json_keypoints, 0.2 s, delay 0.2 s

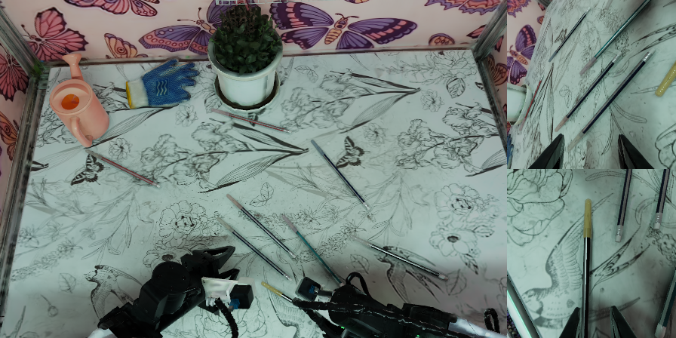R 115 -84 43, 30 47 -83, 85 -53 1, 27. L 207 83 70, 56 -67 -49, -73 -12 -67, 47. Camera 21 38 893, 42 -1 -91, -5 -100 -1
{"right": {"points": [78.9, -140.2, 142.0, 95.3, -71.4, 42.3, 135.2, -96.3, 42.8]}, "left": {"points": [140.2, 163.6, 128.9, 182.6, 79.1, 47.7, 231.6, 87.1, 92.7]}}

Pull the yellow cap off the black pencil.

{"right": {"points": [78.0, -138.5, 145.8, 94.6, -69.7, 46.2, 133.7, -94.2, 46.5]}, "left": {"points": [137.4, 150.0, 137.1, 175.7, 66.5, 53.0, 223.9, 68.6, 99.5]}}
